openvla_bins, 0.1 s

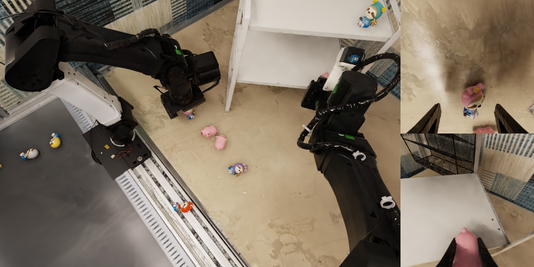R 304 -125 618, 28 -63 73, 95 28 -13, 25. L -42 -73 763, 7 30 95, 87 -48 9, 62. Camera 700, 0 -42 -91

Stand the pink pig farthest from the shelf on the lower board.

129 126 130 128 128 128 60 128 129 131 127 124 129 172
